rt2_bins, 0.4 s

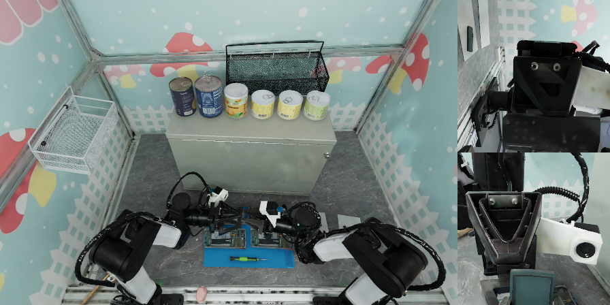R 236 3 169, 24 97 0, 97 -24 0, 26. L 226 33 161, -8 -100 -1, 3 -1 100, 77. Camera -91 35 908, 62 3 -78, 2 -100 -3

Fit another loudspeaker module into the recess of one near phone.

0 128 128 128 128 128 128 195 128 126 128 128 128 128 44
